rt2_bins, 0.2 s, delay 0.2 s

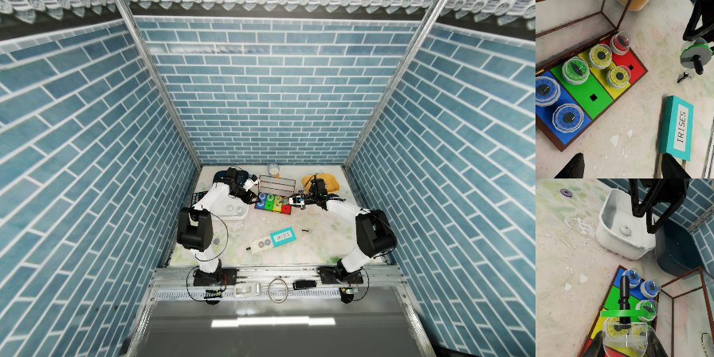R 334 -60 151, 13 90 -40, 86 9 49, 30. L 351 112 159, 8 -75 -66, -74 -49 46, 57. Camera -107 61 891, 63 -1 -77, -1 -100 1

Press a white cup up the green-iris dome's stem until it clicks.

0 128 128 128 128 128 128 203 132 146 119 150 122 111 98
